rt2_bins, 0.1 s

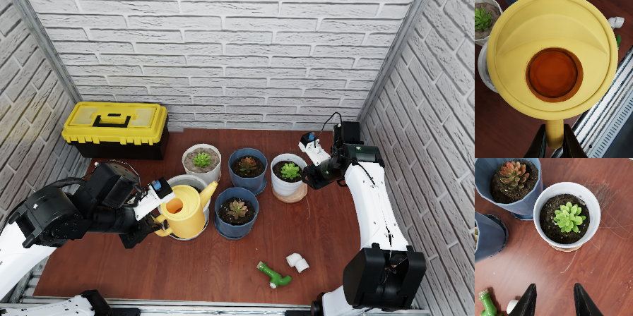R 356 -283 220, 40 25 -88, 50 -87 -2, 39. L 169 130 288, 32 -41 -85, -80 -60 -1, 15. Camera -108 -61 896, 62 0 -79, 1 -100 1

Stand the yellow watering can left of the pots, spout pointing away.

0 128 128 128 128 128 128 148 133 133 128 128 128 133 255
